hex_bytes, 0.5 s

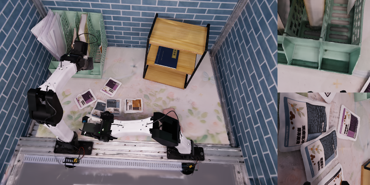R -152 859 330, -12 65 75, 20 -73 66, 31. L -287 784 615, -10 81 58, 99 4 11, 27. Camera 959, 2 87 48, 100 -3 0

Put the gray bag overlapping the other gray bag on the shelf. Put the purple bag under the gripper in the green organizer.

7F180C7FE7ED7F8805A3059B5FE7DA63272B696B0F
